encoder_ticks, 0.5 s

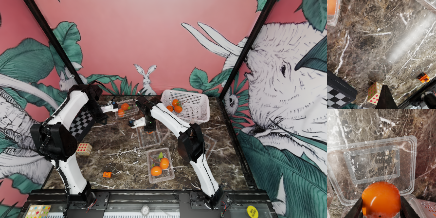R joints 42 131 125 -75 -2 -58, 359 20 114, 9 13 -99, 98 15 11, 49. L joints 1 115 110 -89 6 47, 363 280 160, -7 -12 -99, -74 -66 13, 0. Camera -52 -59 798, 64 -1 -77, 0 -100 1
2523,3538,3468,1200,2022,1388,49,2057,3354,3295,1039,2117,2586,0

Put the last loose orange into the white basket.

2437,3512,3563,1441,2059,1734,45,2057,3354,3295,1039,2117,2586,0
